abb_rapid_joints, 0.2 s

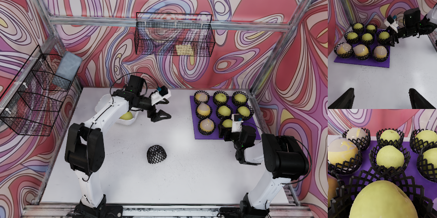R joints -5 105 28 54 -11 -3, 422 -310 63, 92 11 -38, 11 -99 -2, 89. L joints -19 108 92 -35 54 45, 396 26 230, 9 -89 -45, -99 -11 2, 79. Camera -121 54 886, 62 -2 -78, 1 -100 3
T_ROB_R: MoveAbsJ [-5.3,104.9,27.9,54.2,-11.3,-2.8], vmax, fine, tool0;
T_ROB_R: g_MoveTo 88.8;
T_ROB_L: MoveAbsJ [-18.9,108.3,92.0,-35.5,54.0,45.0], vmax, fine, tool0;
T_ROB_L: g_MoveTo 79.5;

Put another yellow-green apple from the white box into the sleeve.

T_ROB_R: MoveAbsJ [-4.3,108.2,26.9,60.7,-6.3,-1.6], vmax, fine, tool0;
T_ROB_R: g_MoveTo 78.3;
T_ROB_L: g_MoveTo 80.4;
